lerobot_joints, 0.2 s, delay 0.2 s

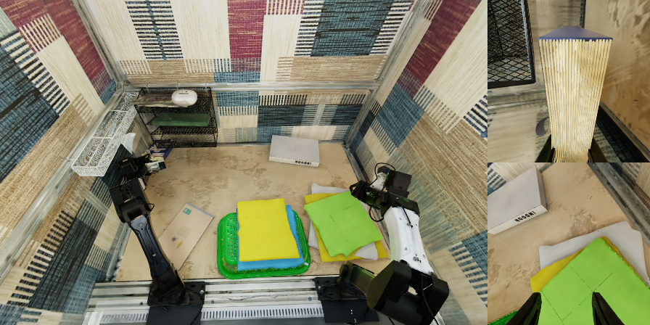R joints -27 64 52 -36 -19 11, 303 -400 186, 69 0 -72, -38 -86 -35, 50. L joints 29 147 100 29 30 98, 619 554 57, 96 -3 -28, -28 -1 -96, 26. Camera -112 60 890, 63 -1 -77, -3 -100 -1
{"right_j1.pos": -27.5, "right_j2.pos": 64.4, "right_j3.pos": 51.7, "right_j4.pos": -35.9, "right_j5.pos": -19.2, "right_j6.pos": 10.6, "right_grip.pos": 54, "left_j1.pos": 29.4, "left_j2.pos": 146.7, "left_j3.pos": 100.4, "left_j4.pos": 29.0, "left_j5.pos": 30.3, "left_j6.pos": 97.6, "left_grip.pos": 28}

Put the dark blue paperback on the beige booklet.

{"right_j1.pos": -27.5, "right_j2.pos": 64.4, "right_j3.pos": 51.7, "right_j4.pos": -35.9, "right_j5.pos": -19.2, "right_j6.pos": 10.6, "right_grip.pos": 56, "left_j1.pos": 27.6, "left_j2.pos": 130.9, "left_j3.pos": 77.4, "left_j4.pos": 36.8, "left_j5.pos": 18.9, "left_j6.pos": 94.5, "left_grip.pos": 0}
